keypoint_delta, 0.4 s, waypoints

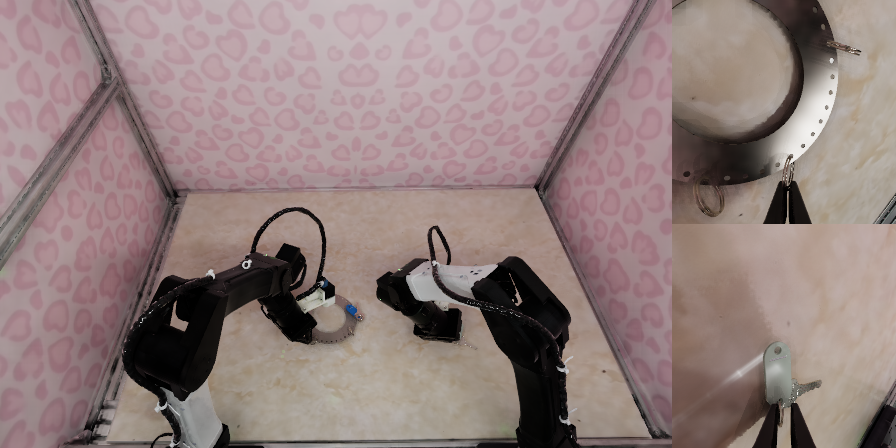R 259 858 380, 61 79 -2, 74 -58 -34, 10. L -80 845 370, 34 92 -17, 59 -35 -73, 4. Camera 879, -1 77 64, 100 1 0

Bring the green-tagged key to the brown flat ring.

R498500499503497502496502505 L537500504406517491413506488
